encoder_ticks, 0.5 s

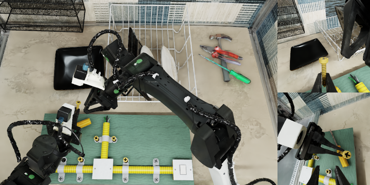R joints 42 124 115 -56 -53 -27, 280 124 203, -36 77 -53, 88 8 -47, 27. L joints -35 49 11 23 -16 2, 278 172 156, 92 -29 -26, -33 -94 -11, 7. Camera 14 -6 881, 42 -3 -91, -3 -100 2
2527,3455,3353,1414,1440,1739,27,1652,2603,2169,2315,1862,2075,7

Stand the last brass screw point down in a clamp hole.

2526,3440,3364,1437,1440,1740,27,1556,2482,2130,2326,1763,2141,0
